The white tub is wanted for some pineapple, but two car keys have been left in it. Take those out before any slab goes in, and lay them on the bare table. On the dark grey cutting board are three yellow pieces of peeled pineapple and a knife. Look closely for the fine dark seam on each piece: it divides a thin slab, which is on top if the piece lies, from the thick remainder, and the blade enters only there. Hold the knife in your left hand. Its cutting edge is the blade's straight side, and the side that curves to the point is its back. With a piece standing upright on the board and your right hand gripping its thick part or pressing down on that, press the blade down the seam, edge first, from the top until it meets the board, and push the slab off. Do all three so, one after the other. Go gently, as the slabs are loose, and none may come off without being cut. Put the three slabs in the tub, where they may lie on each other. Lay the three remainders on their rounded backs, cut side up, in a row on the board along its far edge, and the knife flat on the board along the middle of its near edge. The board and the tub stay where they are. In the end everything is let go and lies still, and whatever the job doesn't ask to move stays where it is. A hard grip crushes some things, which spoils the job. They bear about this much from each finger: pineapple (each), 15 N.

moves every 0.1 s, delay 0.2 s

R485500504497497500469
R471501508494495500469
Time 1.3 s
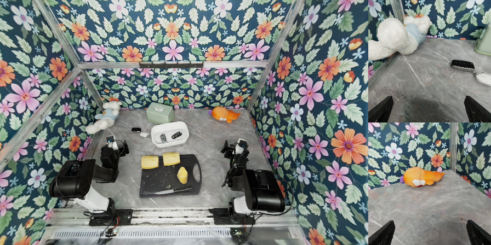C551 R573691365519513597597515479093 L396700373476525594597508523094

R459499512492493500484
R472496511495497500500
R475499510493498500500
R473503510491499500500
R463500513490496500500
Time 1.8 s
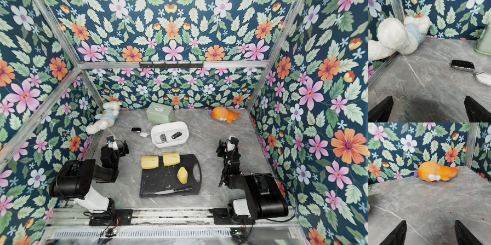C551 R560691368509519598598513488062 L396700373476525594597508523094

R474496511494498501500
R475498509493498501500
R472501509491498500500
R461499512490496500500
R472499510493497500500
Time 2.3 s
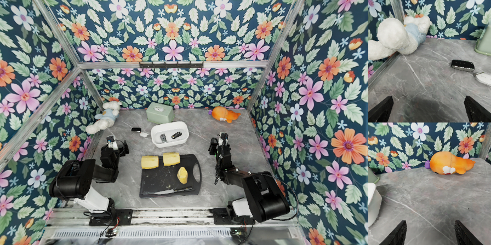C551 R546692372501531595599512495062 L396700373476525594597508523094

R474504509491498500500
R472508508489497499500
R460503512489495500500
R469500510492496500500
R471502508492497500500
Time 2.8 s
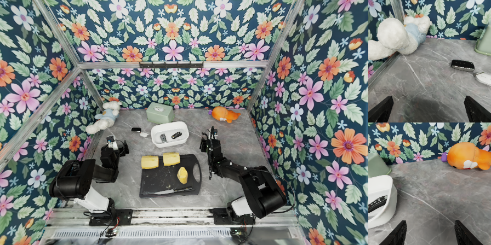C551 R533692376494539592599512501062 L396700373476525594597508523094

R469505508490496499500
R460503511489494499500
R469500509492496500500
R469501507491495500500
R466504506490494500500
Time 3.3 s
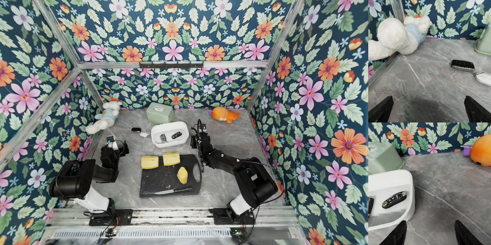C551 R518692380487549586599512508062 L396700373476525594597508523094

R456504509489492500500
R465502506491494500500
R466503505490494500500
R465504505489493500500
R456504508488492500500
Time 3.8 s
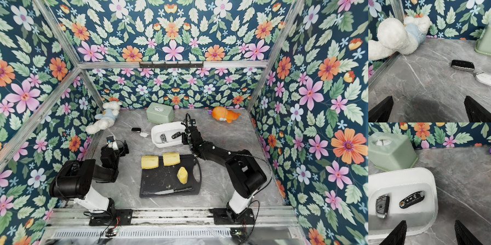C551 R505693384481557580598513514062 L396700373476525594597508523094

R465504504491493500500
R466505502490493500500
R465506503489493499500
R456503508488492500500
R465503503490493500500
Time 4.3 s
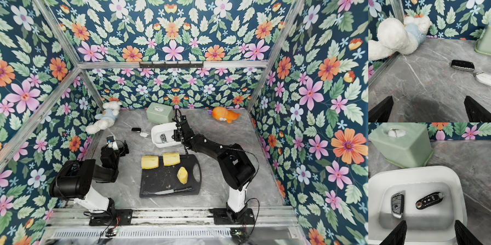C551 R490694389474566571597515521062 L396700373476525594597508523094

R466505500489493500500
R467508500488493499500
R461506504489493499500
R466507500490493499500
R474511496490494498500
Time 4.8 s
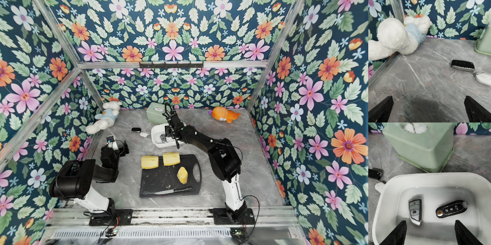C551 R477693393468571563595518527062 L396700373476525594597508523094

R480514495490495497500
R483514497491496498500
R485514496492497498500
R487512495493497498500
R487509496494497498500
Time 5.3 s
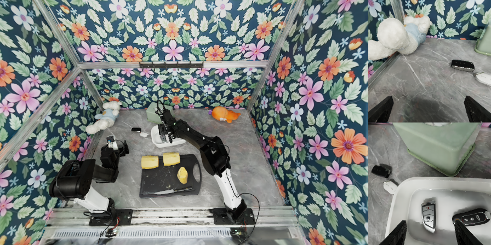C551 R467696395466577554593519532062 L396700373476525594597508523094

R488507496495497499500
R489507497495498499500
R489509496495498499500
R490508497496498499500
R492507495496498499500
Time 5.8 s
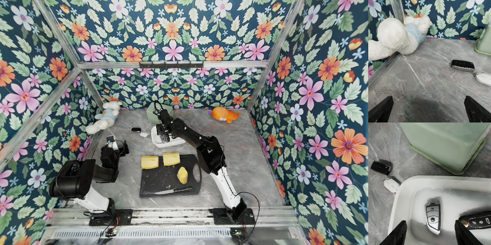C551 R464698396466579550593519533062 L396700373476525594597508523094

R495505495497498499500
R495503496
R495502497
R495502497
R496502497
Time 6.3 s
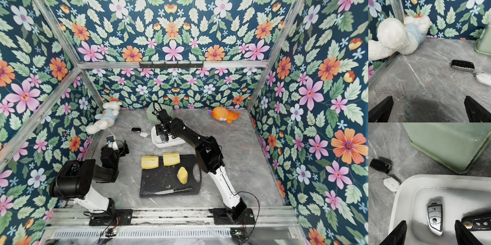C551 R463699395466581548592519533062 L396700373476525594597508523094

R497503497
R499502499
hold
hold
hold
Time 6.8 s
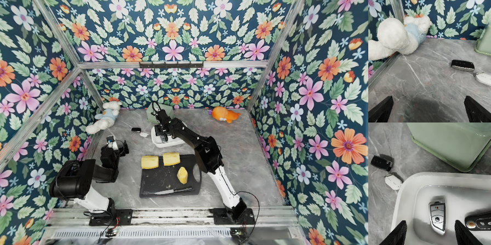C551 R462700394465581547592520534062 L396700373476525594597508523094

hold
R500514500496500499490
R500526498493499497490
R501535497490498496494
R504532495490498496500
R506527496491499495500
R505518497493499495500
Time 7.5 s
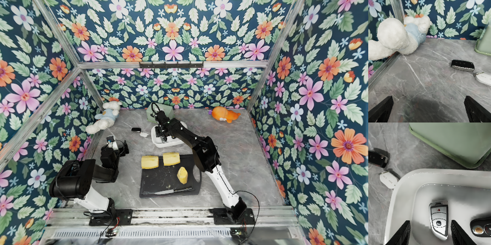C551 R460707394466585542592520534052 L396700373476525594597508523094

R504514500495500496500
R506515499495500495500
R508516498494500495500
R508515498495500495500
R508514498495500495500
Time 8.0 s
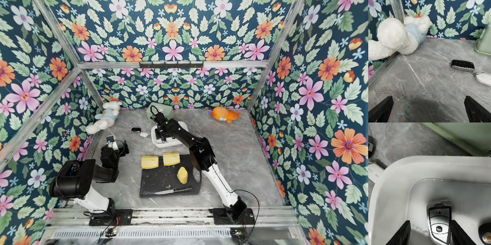C551 R459714394470589535592518534052 L396700373476525594597508523094

R507513497495500496500
R507513498495500496500
R508513497496500496500
R508513497496500496500
R509513496496500497500
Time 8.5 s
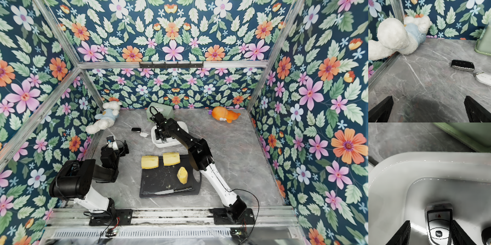C551 R459716394472590533593517533052 L396700373476525594597508523094

R509513497496500497500
R509513496496500497500
R508513496496500497500
R508513496496500497500
R507512496496500497500
R507512496497500497500
R506512496497500497500
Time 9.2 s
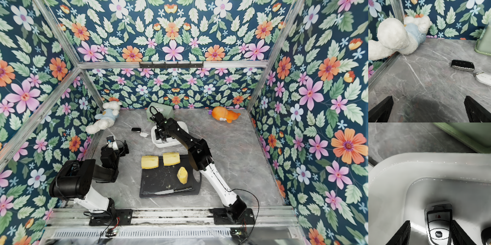C551 R459716394472590532593517533052 L396700373476525594597508523094

R505511497497500497500
R505503497497500497510
R505495497497500497510
R508495495498501498506
R507489496
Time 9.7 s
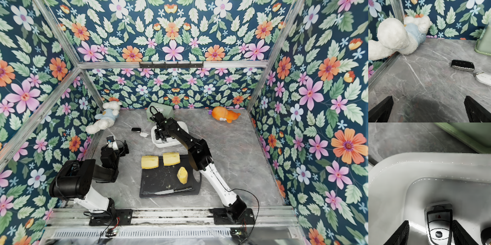C551 R460717393473591530593516533058 L396700373476525594597508523094

R503485500503500502500
R501487502503501502500
R499490503503501502500
R499493503502501502500
R500496502
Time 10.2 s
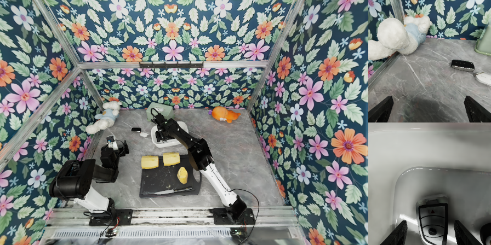C551 R462720391475593528593515533061 L396700373476525594597508523094

R500498503
R500498503
R500498502
R500498502
R500498503
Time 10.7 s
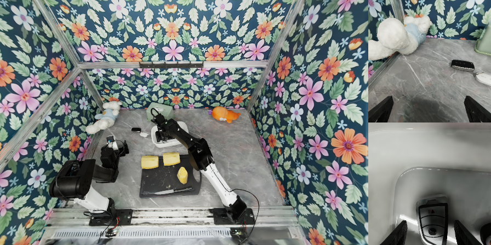C551 R462720391475593528593515533061 L396700373476525594597508523094

R500497503
R500498503
R500498503
R500498503
R500496503501501501495
R499495503501501501495
R499495502501501501490
R498494502502500501490
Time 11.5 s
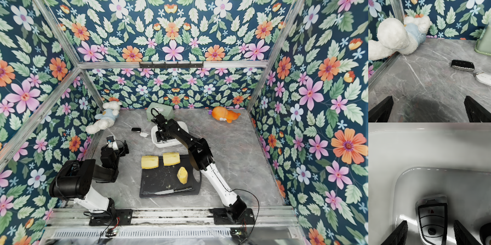C551 R463720392475593528593515533057 L396700373476525594597508523094

R497494502502500501490
R495494502502500501490
R495494502502500501490
R495493502502500502490
R495493503503500502490
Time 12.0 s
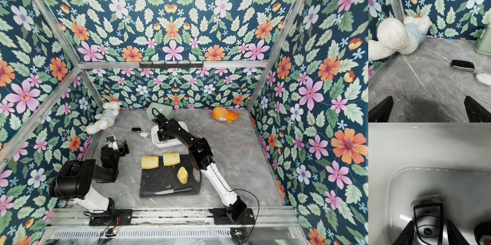C551 R464720392476593527594514532038 L396700373476525594597508523094

R495493503502500502490
R495493503502500502495
R495493503502500502495
R495493503502500502495
R495493503502500502505
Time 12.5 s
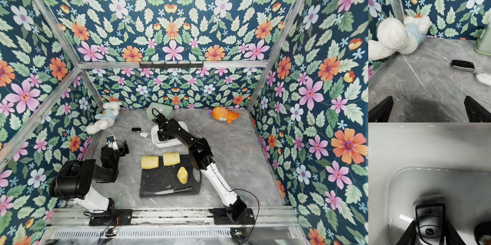C551 R464720392476593527594514532036 L396700373476525594597508523094

R496493502
R496494502
R497494502
R497494501
R498495501
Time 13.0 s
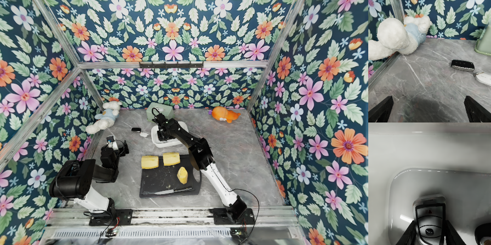C551 R463720392476593528594515532036 L396700373476525594597508523094

R498495501
R499495501
R500496501
R500496501
R500496501
R500496500
R500496500
R500496500
R500496500
R500496500
R500474500505500504500
R500451501509500507500
R501430501513500510500
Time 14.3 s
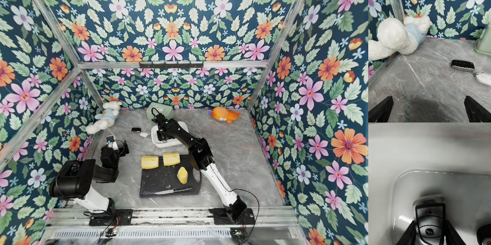C551 R463719393475592529593515532036 L396700373476525594597508523094

R498415505516500513500
R513426506515494511500
R530445506512489506500
R543477505506485500500
R551496509503483496500
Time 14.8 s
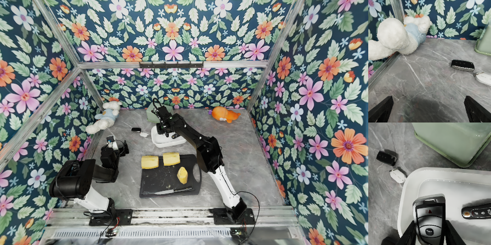C551 R465690390462583541589522539036 L396700373476525594597508523094

R550506508501482494500
R546509502500480493500
R543505497500478493500
R543502494500478493500
R545501493500478493500
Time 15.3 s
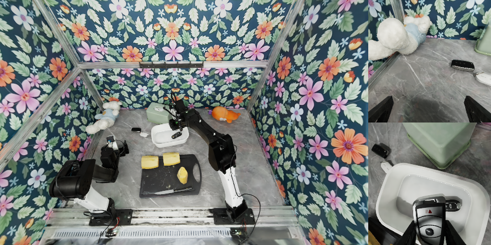C551 R484689395460584536583516554036 L396700373476525594597508523094

R548502493499478493500
R547505491498478493500
R547506491497478493500
R545503491498478494500
R544501493498478494500
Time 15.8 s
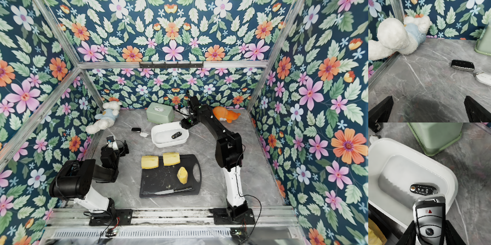C551 R501690396460587529572510569036 L396700373476525594597508523094

R540515492496480495500
R536531492493481495500
R531545490490483495500
R519557490489487496500
R510560491489491497500
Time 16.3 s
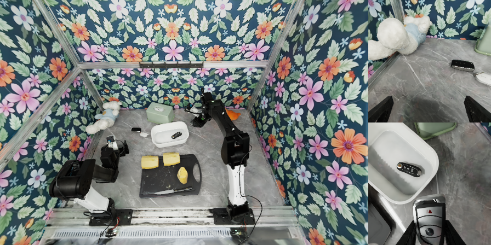C551 R517688396461589523557503582036 L396700373476525594597508523094

R503559491490494499500
R502550493491496500500
R502547494492497500500
R502542495493497500500
R502541494493498500500
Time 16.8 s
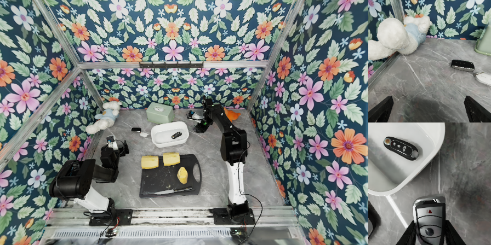C551 R521704396463592514551507586036 L396700373476525594597508523094

R502541493492498500500
R503539491491498500500
R503535491492499500500
R503533490492499500500
R503532490492499500500
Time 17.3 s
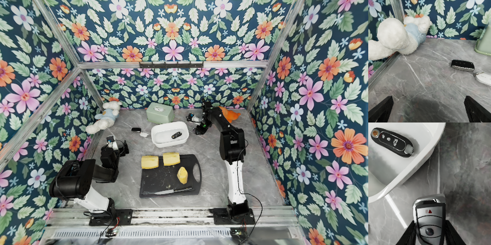C551 R521710397464592513551508586036 L396700373476525594597508523094

R503532490492499500500
R503533489491499500500
R503531488491499500500
R503528488492499500500
R503525488492499500500
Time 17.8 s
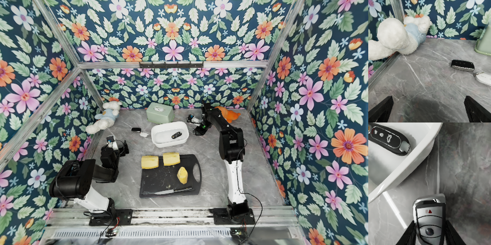C551 R521713397464592513550508586036 L396700373476525594597508523094

R503524488492499500500
R503523488492499500500
R503523488492499500500
R503521488493499500500
R502514490495499501500
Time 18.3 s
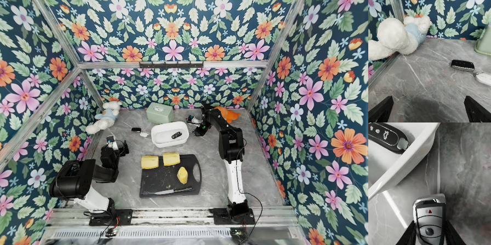C551 R521716397464593511550509586036 L396700373476525594597508523094

R500504495
R500498500
R500498501
R501498501
R501498501
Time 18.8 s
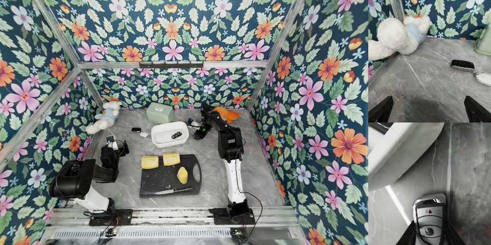C551 R521720394463593506549514586036 L396700373476525594597508523094

R501498501
R501498501
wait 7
R500498500500500499532 L500500500500500500477
R500498501500500499532 L500500500500500500477
R500483501502500500519 L500500500500500500487
R501469501504500500500
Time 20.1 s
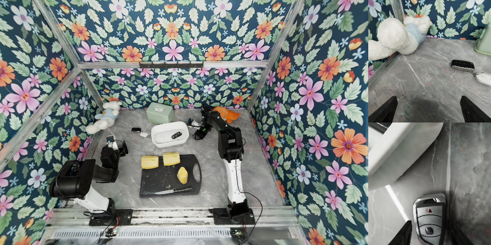C551 R520720394462593506549514586067 L396700373476525594597508523072

R501455501506500501500
R501455502507500501500
R500446504509500502500
R500445503509500502500
R501443501508500502500
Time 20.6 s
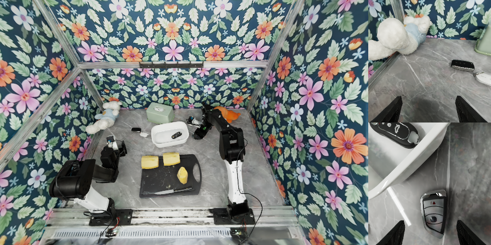C551 R521713393462592508549512586067 L396700373476525594597508523071

R500454500507500502500
R497447492507498501500 L507484502496507502500
R494441483508497500500 L514467504492513503500
R488449472507494498500 L526466508491517504500
R484459463507492496500 L535481510488518504500
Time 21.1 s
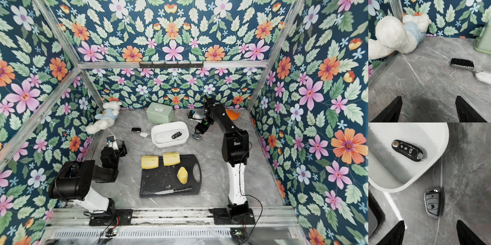C551 R521696393461591515549506587067 L397696373479527594598509519071

R480477455504490493500 L542515507481517505500
R486493467501492493500 L534529501481513504500
R489500470501493492500 L533522502485512504500
R491501469501493491500 L533514505487512504500
R489499461502492490500 L541507510489514504500
